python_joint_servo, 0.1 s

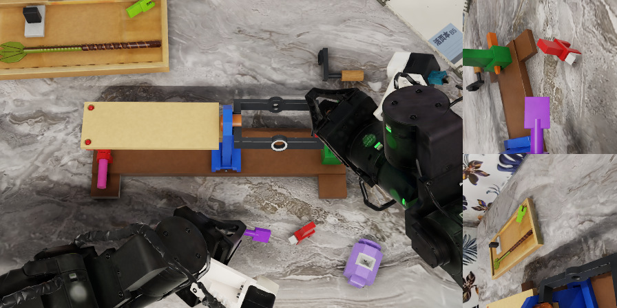R joints 29 63 39 -6 -2 65, 314 -127 190, 74 45 -50, -19 -58 -80, 24. L joints -67 77 36 2 -10 61, 170 -26 113, 46 -64 -61, -63 26 -74, 13. Camera -4 -6 834, 36 -2 -93, 1 -100 3
right.servo_j([0.505, 1.102, 0.681, -0.099, -0.042, 1.129])
right.gripper.move(0.024)
left.servo_j([-1.166, 1.338, 0.623, 0.038, -0.167, 1.063])
left.gripper.move(0.013)

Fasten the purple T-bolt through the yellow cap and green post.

right.servo_j([0.482, 1.087, 0.638, 0.022, -0.141, 1.363])
left.servo_j([-1.216, 1.453, 0.595, 0.470, -0.462, 1.119])
left.gripper.move(0.000)
